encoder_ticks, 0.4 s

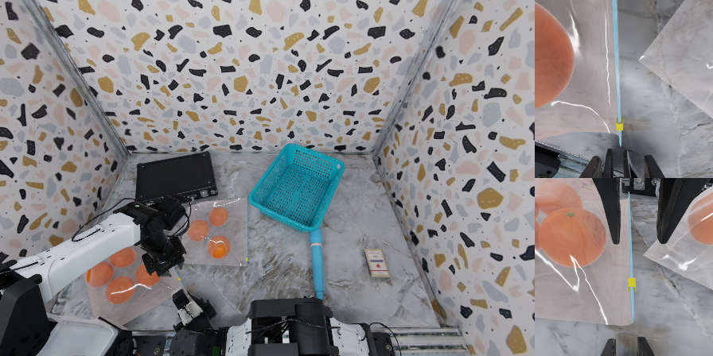R joints 90 125 55 41 50 23, 125 165 32, 76 57 -33, 60 -80 1, 14. L joints -23 86 56 -67 7 -60, 189 199 81, -13 -9 -99, 59 -81 -1, 26. Camera -57 -55 792, 64 -2 -77, -1 -100 2
3068,3476,2671,2512,2615,2308,14,1783,3022,2688,1287,2133,1364,26

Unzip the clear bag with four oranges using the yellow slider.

3060,3485,2677,2516,2613,2306,13,1774,3022,2653,1323,2136,1354,26
